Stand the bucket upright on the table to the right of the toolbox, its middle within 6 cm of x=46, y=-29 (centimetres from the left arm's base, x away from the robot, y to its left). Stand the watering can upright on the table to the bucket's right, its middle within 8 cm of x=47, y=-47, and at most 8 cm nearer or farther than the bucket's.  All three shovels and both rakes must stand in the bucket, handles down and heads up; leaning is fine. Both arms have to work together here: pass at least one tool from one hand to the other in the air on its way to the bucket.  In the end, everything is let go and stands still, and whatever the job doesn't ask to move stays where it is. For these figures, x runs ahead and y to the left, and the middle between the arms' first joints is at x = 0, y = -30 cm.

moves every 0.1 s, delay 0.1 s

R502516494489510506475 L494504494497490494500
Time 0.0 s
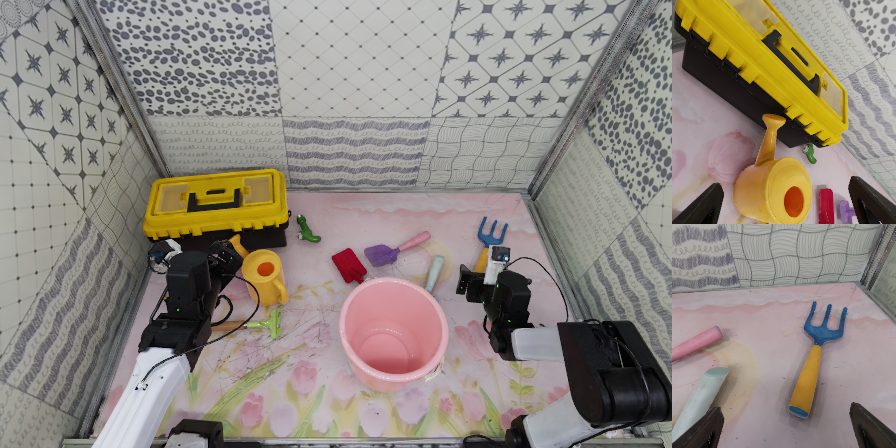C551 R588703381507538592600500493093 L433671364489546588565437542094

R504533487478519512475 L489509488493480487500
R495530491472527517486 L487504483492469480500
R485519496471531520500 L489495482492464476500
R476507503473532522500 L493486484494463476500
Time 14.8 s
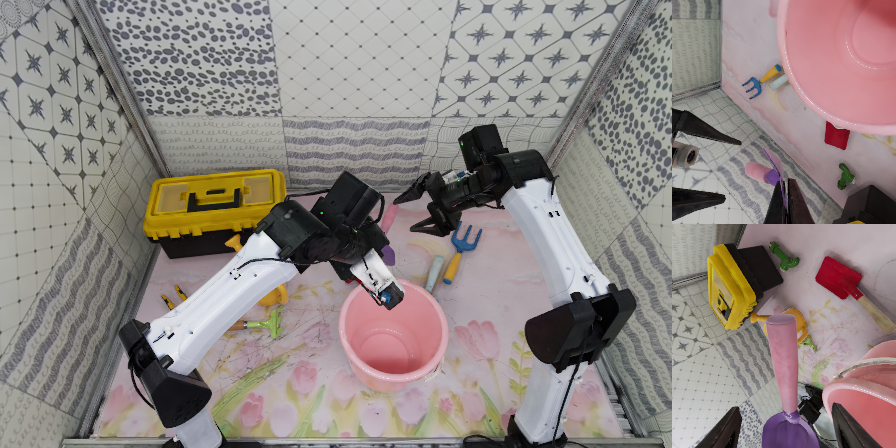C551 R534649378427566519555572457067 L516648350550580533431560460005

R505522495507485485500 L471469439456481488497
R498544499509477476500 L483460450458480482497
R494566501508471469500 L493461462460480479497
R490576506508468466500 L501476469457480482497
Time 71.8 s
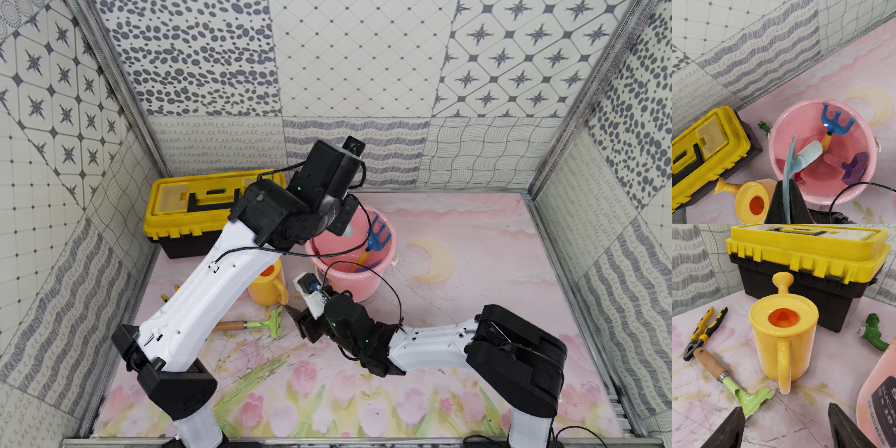C551 R476694354432535565569499573062 L495630372515563576588528460004

R500508501
R500507501
R500504501
hold
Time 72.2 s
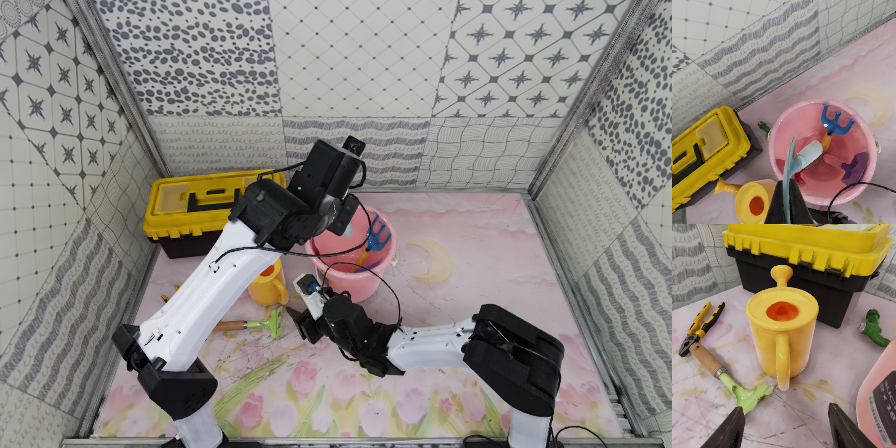C551 R476696354433537565569499572062 L495630372515563577588528461004

hold
hold
hold
hold
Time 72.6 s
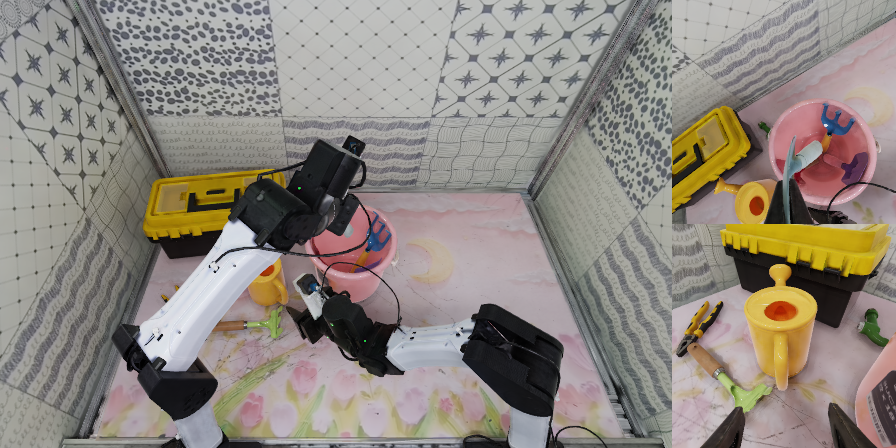C551 R476696354434537565570498572062 L495631372515563576588528461004

L503510504497501500497
L506520508494503500497
L507538517489504502497
L509552523485504504497
L511559528483504505497
L512560529483505504497
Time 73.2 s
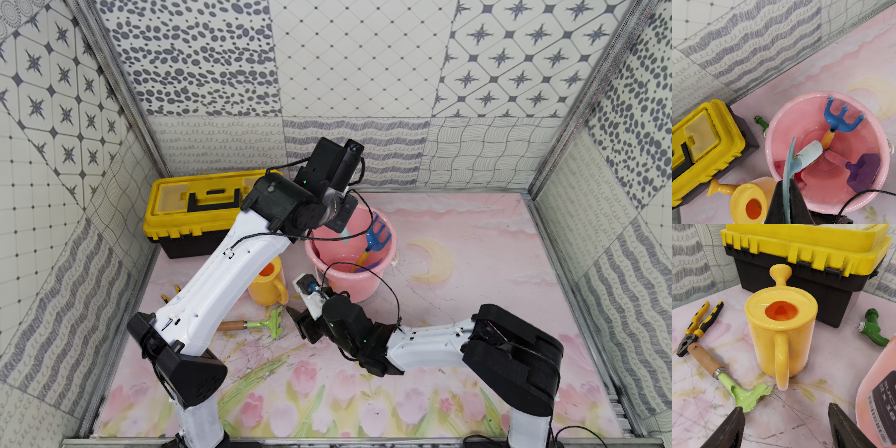C551 R476696354434537565570498572062 L496644380512572568587526458004

L510551526486505501497
L507542523489505498497
R491504504500498501500 L503534518492504496497
R483509508500496501500 L502530517494504494497
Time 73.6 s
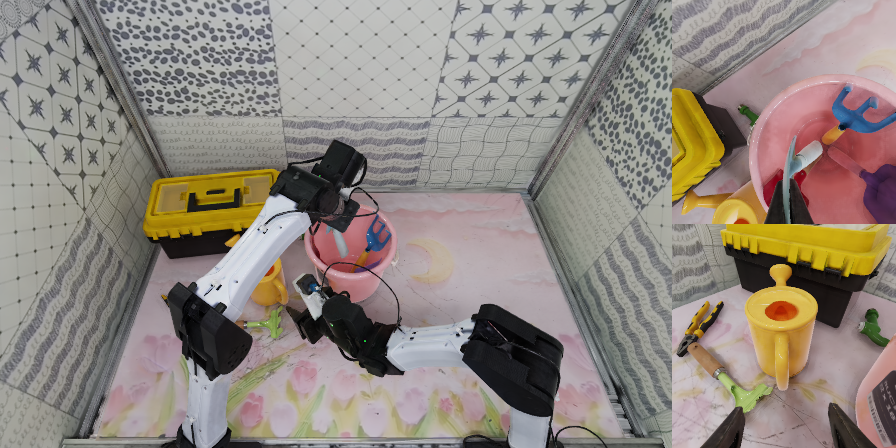C551 R476696354434537565570498572062 L496660390510582557586522453004

R477513515500496501500 L500532515494504493497
R477514520 L497538513493504494497
R480508520501498501500 L497540512493503496497
R483504521 L497539510494503497497
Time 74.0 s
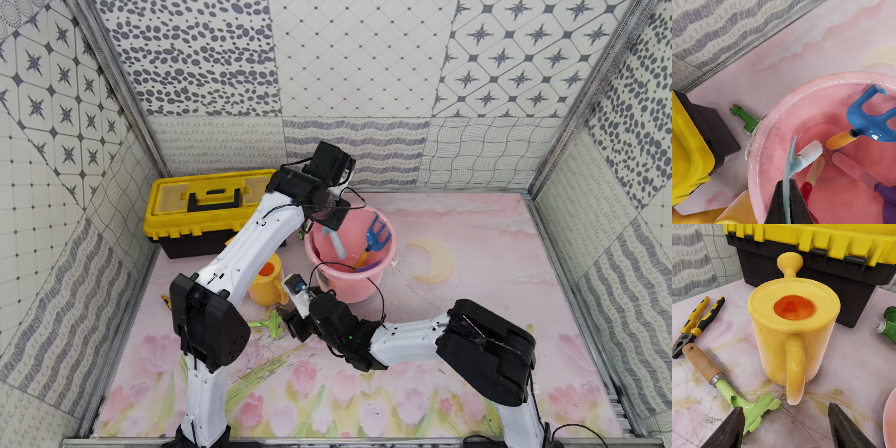C551 R468702358432538563568499574062 L492669395514584553587515453004

R488499517 L500534503495502499497
R492500513501500501500 L500531497495502500497
R497501508 L502521495496502500497
R501503505 L503513496497502500497
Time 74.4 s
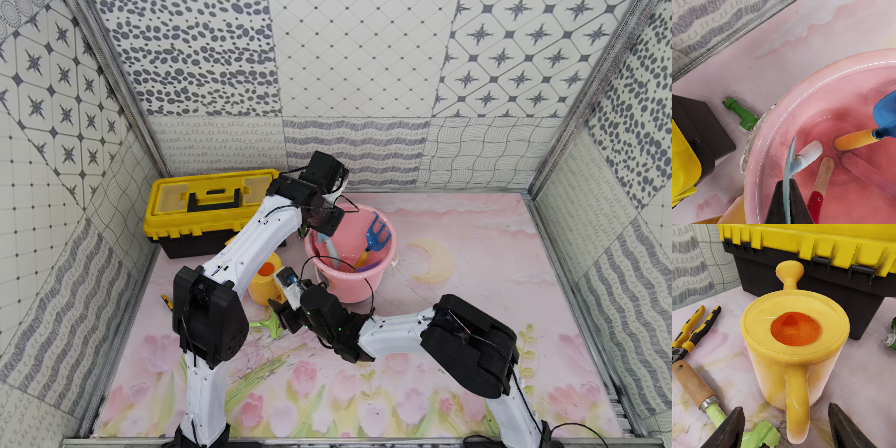C551 R464702362432536564568499573062 L490678395513586549587514453004

R502503504 L504506497
R503502504 L503505497
R503502504 L503506497
R503502504 L503506497
R502502503 L503506497
R501502501 L502506497
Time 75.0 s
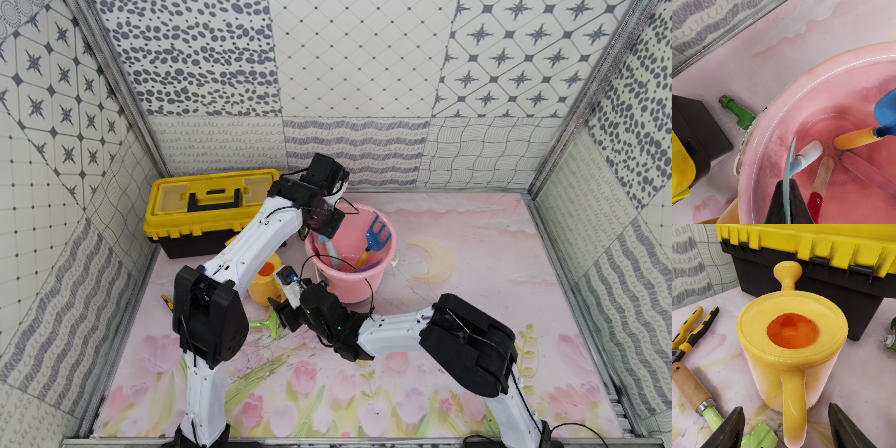C551 R464702363432536564568499573062 L491678395514586549587513452004

L501505497
L501504498
L501503498
L501504498
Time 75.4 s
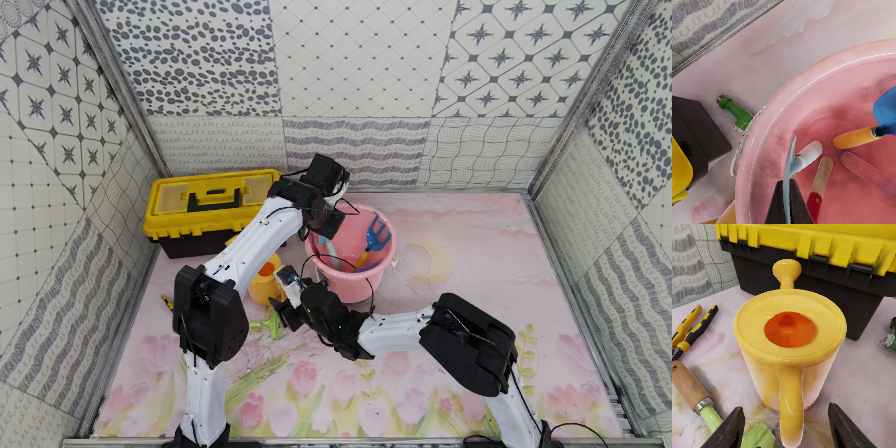C551 R464702363432536564568499573062 L491679395514586548586513451004

L501504498
R500500500500500500460 L501503498499500500523
R500500500500500500460 L501503498499500500523
R500500500500500500460 L500503498499500500517
R500500500500500500476 L500498500
